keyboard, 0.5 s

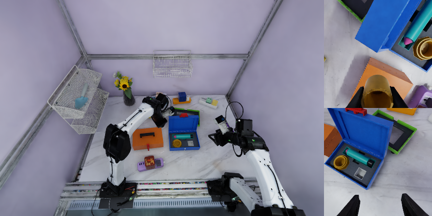R 302 682 376, -41 70 58, 85 7 52, 60. L -5 722 472, 20 97 15, 53 2 -84, 35. Camera 874, 0 77 64, 100 0 0

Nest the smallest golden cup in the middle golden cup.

L> d48 f13 s50 e7 x14
